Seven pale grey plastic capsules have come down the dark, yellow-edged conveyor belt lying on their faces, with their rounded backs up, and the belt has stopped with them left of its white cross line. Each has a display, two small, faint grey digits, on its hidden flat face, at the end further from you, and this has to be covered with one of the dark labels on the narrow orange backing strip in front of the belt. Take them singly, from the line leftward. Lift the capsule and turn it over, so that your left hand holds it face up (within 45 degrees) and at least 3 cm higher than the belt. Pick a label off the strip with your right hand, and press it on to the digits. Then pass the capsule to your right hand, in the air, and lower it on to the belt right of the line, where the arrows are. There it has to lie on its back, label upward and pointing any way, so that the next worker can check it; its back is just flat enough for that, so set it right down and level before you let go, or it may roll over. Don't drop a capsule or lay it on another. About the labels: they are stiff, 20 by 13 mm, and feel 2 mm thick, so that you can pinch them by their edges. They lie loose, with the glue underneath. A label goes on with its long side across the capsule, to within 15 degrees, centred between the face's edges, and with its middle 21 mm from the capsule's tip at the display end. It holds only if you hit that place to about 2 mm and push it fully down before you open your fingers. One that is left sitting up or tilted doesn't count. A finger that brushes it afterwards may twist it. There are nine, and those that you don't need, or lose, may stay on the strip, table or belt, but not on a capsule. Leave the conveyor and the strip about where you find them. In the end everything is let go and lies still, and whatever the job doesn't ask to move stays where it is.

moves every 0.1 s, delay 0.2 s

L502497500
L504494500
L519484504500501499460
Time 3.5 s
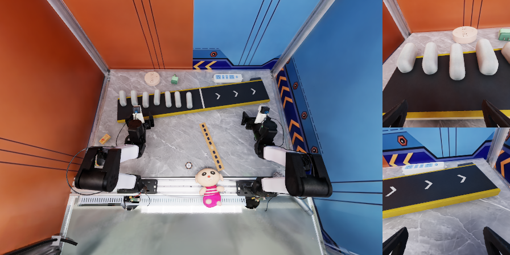C569 R586694346499535594600506498094 L427697348481536591598512515094

L534472508502501497460
L557467516503501496467
L568471519502500495488
L574485520499498495494
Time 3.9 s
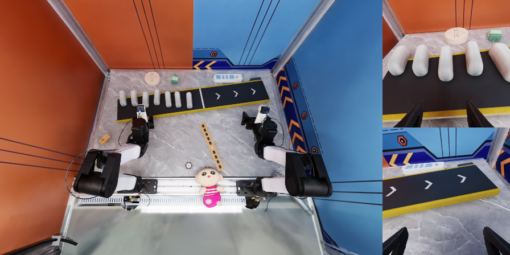C569 R586694346499535594600506498094 L439692350487535593599510510050

L572498521497496496500
L570508522497495497500
L570509523498495497500
L568510524500495496500
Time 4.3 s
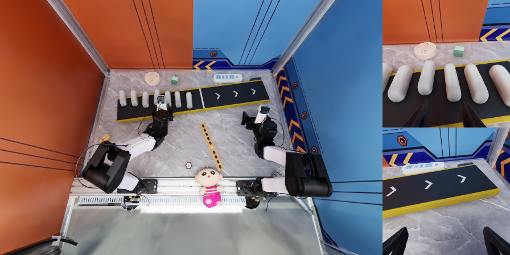C569 R586694346499535594600506498094 L471688360496536593600505503044

L566511525500495495500
L549513520500495496500
L533514515500496498500
L513510508500495500500
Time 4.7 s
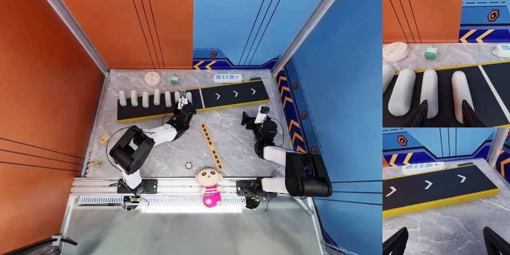C569 R586694346499535594600506498094 L493691367498536593600500502044

L504506504500496500500
L498502503500496500500
L497499503501496500500
L498499503501497501500
